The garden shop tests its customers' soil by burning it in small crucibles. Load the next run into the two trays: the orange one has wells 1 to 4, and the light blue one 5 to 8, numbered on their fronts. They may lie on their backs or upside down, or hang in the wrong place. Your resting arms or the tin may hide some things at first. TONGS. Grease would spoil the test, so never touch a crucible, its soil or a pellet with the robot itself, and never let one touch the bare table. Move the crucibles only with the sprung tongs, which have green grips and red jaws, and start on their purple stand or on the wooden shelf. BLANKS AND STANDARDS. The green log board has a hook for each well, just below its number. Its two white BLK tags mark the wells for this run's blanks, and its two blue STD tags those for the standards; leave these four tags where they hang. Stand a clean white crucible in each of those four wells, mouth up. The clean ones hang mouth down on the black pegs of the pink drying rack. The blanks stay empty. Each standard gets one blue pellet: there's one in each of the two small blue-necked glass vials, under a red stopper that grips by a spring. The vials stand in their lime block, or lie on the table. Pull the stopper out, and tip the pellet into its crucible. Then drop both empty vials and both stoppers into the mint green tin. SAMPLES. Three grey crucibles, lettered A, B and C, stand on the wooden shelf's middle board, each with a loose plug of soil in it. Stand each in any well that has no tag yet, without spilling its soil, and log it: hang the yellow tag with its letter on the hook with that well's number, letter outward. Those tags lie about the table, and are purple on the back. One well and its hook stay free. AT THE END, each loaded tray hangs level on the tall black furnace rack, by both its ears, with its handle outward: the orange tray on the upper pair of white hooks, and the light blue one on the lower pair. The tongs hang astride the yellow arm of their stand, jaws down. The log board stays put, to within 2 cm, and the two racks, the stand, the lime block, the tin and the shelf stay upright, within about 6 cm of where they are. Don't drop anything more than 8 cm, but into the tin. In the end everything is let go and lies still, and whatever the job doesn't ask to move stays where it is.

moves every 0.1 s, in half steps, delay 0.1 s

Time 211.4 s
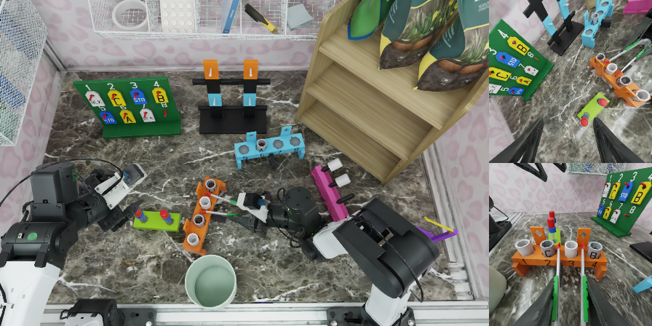C566 R488707304407523527527497596038 L440677311534573559564528428066

hold
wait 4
R501500497497500497500
R503500497491500495500
R502484495491500495500
R500464496494498496500
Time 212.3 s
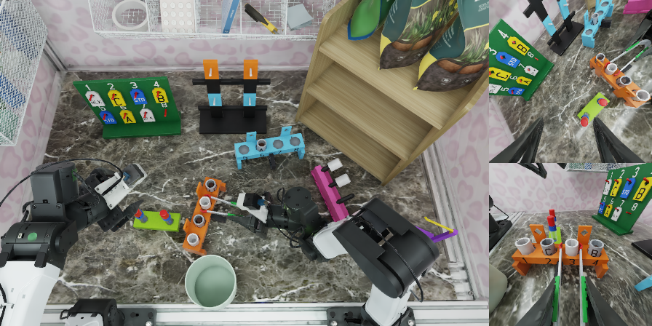C566 R488708303407525527527498596037 L440677311534573559564528428066

R510444494
R520442492499498498500
R528448495500500496500
R533456495502502495500
R531474513505510487500
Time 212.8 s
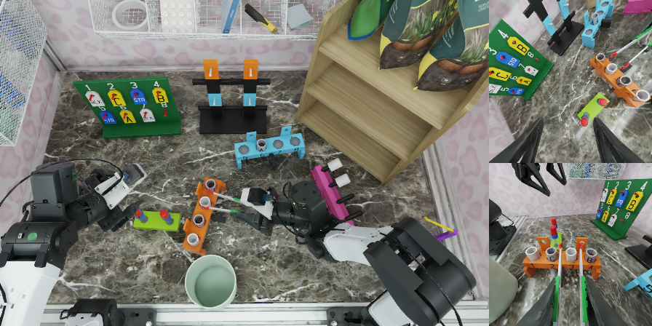C566 R491697303407525527527497596037 L440677311534573559564528428066

R530488531511518480500
R534504546517526469500
R540504559524530460500
R555500566531532450500
R569498567536534440500
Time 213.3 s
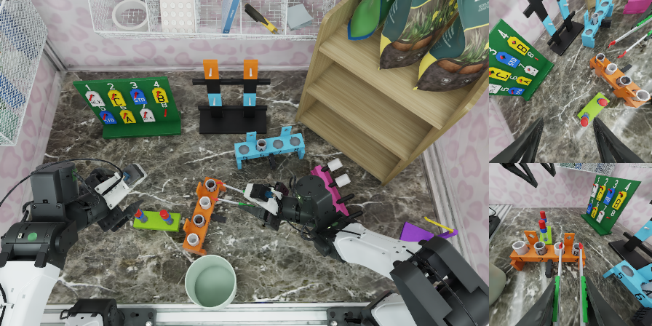C566 R496697309414535538535485592037 L440677311534573559564528428066

R585498560535532432500
R597498551533530423500
R609494539529526419500
R618490529528522415500
R629484514523518410500
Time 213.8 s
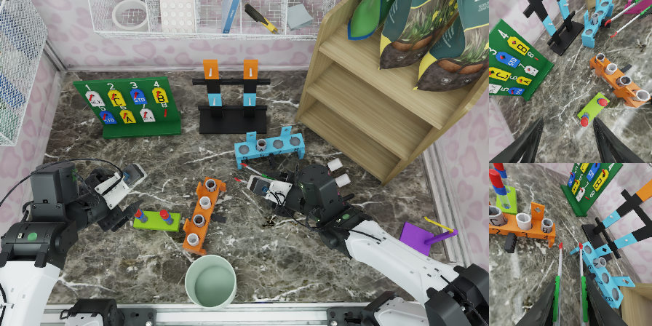C566 R510697319439553560536451580037 L440677311534573559564528428066

R636480504520516407500
R642470489515512405500
R648464480512510404500
R651456468508508404500
R654450458503506403500
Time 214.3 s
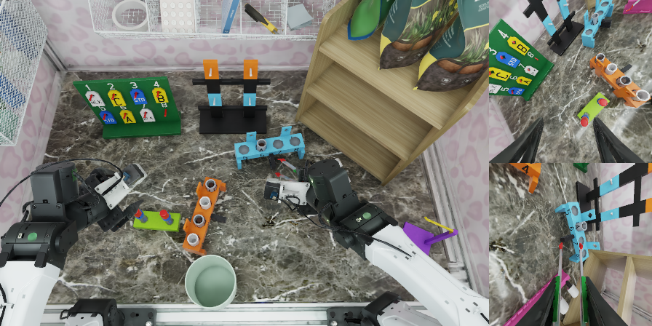C566 R533692321474566570509429570037 L440677311534573559564528428066

R645446453501504409500
R635442451500502416500
R620450459498502423500
R608454468498502427500
R596480493497502430500
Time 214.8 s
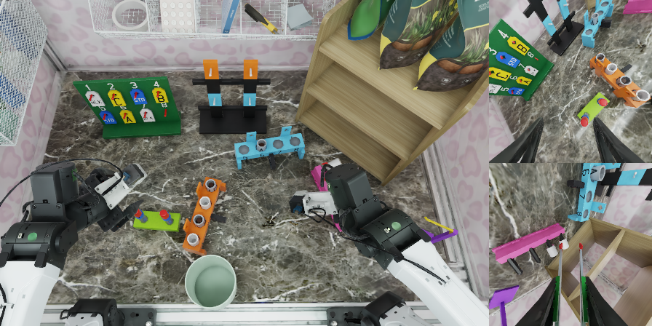C566 R555683315503569572478430568037 L440677311534573559564528428066

R588500509497502430500
R578516522496502437500
R568532524493502442500
R554534521494502453500
R543530519497504462500
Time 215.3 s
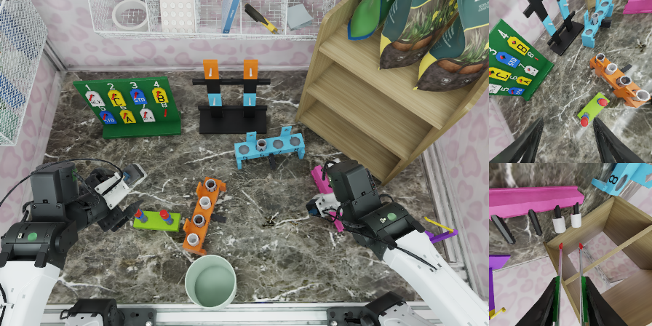C566 R569685317527567569455445570037 L440677311534573559564528428066

R525528513500502474500
R513528510499502483500
R506524504501502491500
R503520503500502494500
R504514498500504496500
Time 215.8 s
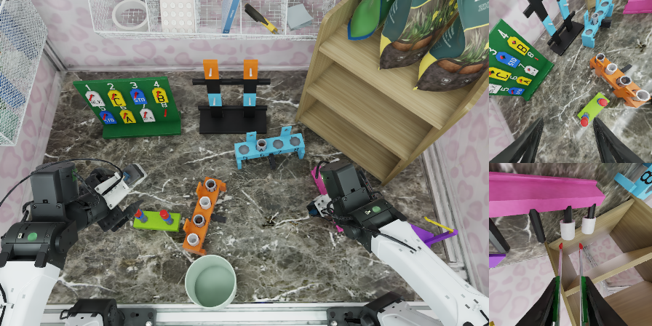C566 R572693320535566567448454572037 L440677311534573559564528428066

R504512498500504496500
R507506495500504496500
R508502494500504496500
R510500492500504496500
R510500492500504496500
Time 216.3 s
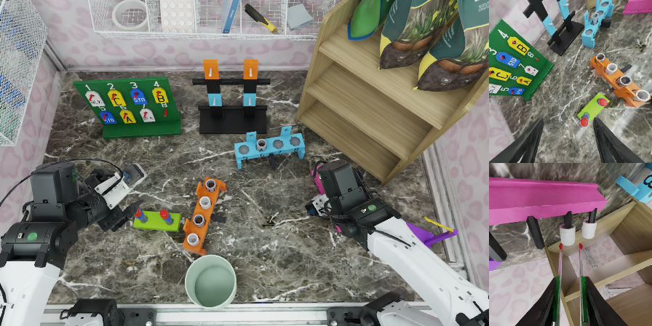C566 R572696321535566567447454572037 L440677311534573559564528428066

R510500492500504494500
R509500490500504494500
R510500492500504494500
R508500492
R506500493
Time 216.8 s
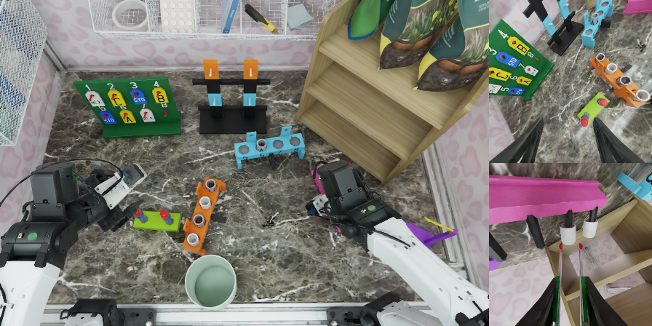C566 R573696321536565567448454572037 L440677311534573559564528428066

R504498494
R502500495
hold
hold
hold
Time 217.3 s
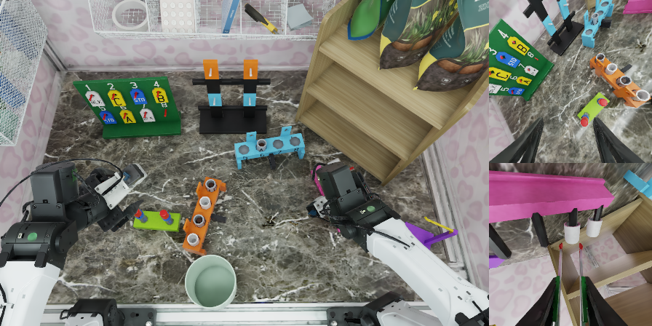C566 R573696320538565566448456573037 L440677311534573559564528428066

hold
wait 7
R496502502
R492504501500498500500
R487508501499496498500
R485512500
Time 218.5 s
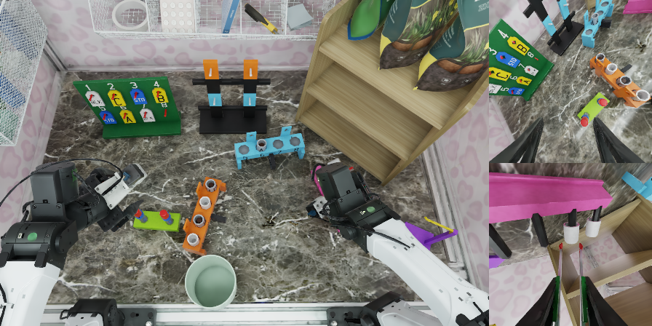C566 R573696320537565567447456572037 L440677311534573559564528428066

R487512501
R492512501
R490516496498504496500
R487520490498506496500
R479522487498504496500
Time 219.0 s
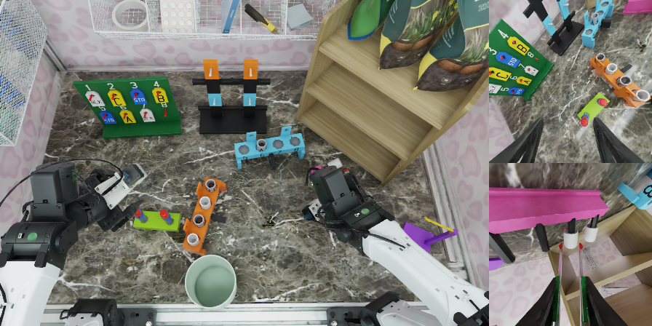C566 R570697319536565567445456572037 L440677311534573559564528428066

R479522487497504497500
R481520491499502498500
R483516496
R491510499
R497508503
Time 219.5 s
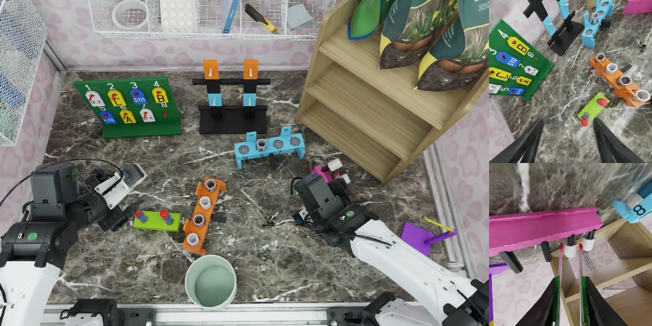C566 R564700317536565567445457571037 L440677311534573559564528428066

R502504504
R502504504
R502502504
R502502504
hold
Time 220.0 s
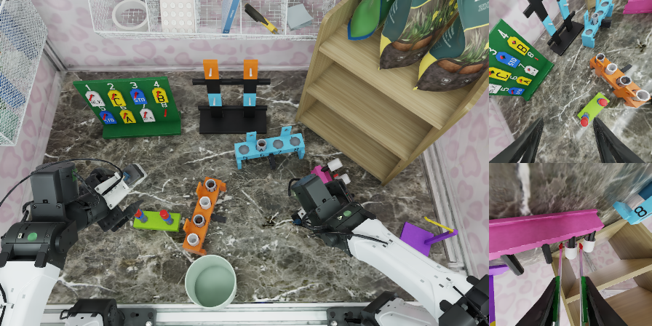C566 R564701317537565567445457572037 L440677311534573559564528428066

hold
R500496504
R499496503
R499496503
hold
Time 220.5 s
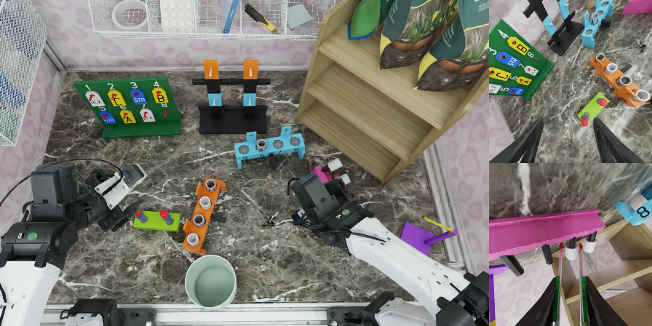C566 R564701317538564567445458572037 L440677311534573559564528428066

hold
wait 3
R500500500500500500464
R500500500500500500464
R500500500500500500471
R500500500500500500470
